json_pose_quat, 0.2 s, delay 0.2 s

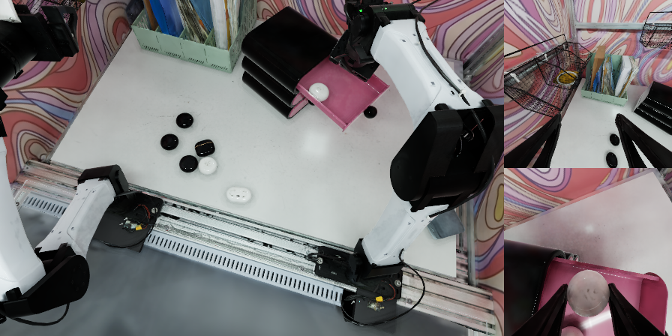R 453 -170 178, 53 -10 -84, -33 -94 -10, 51. L 198 362 387, 93 23 -27, 24 -97 0, 72. Camera -96 -66 696, 38 10 -92, 28 -96 0
{"right": {"position": [0.453, -0.170, 0.178], "rotation": [0.000, 0.943, -0.174, 0.282], "gripper": 0.051}, "left": {"position": [0.198, 0.362, 0.387], "rotation": [0.072, -0.792, -0.098, -0.598], "gripper": 0.072}}

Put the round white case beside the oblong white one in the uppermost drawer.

{"right": {"position": [0.464, -0.161, 0.168], "rotation": [-0.018, 0.942, -0.164, 0.292], "gripper": 0.026}, "left": {"rotation": [0.073, -0.792, -0.099, -0.598]}}
